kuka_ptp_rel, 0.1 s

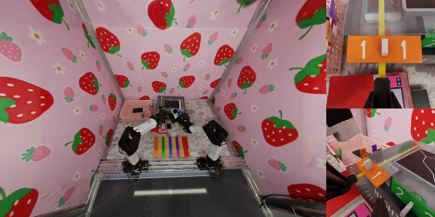R joints 34 109 49 50 -14 -3, 409 7 147, 68 72 -16, 73 -69 0, 0. L joints -36 99 69 -23 -20 -24, 391 99 123, 66 -4 -75, -8 -100 -1, 20. Camera -119 87 893, 63 -2 -77, -3 -100 0

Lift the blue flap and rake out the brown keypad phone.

L: GRIP(0.0)
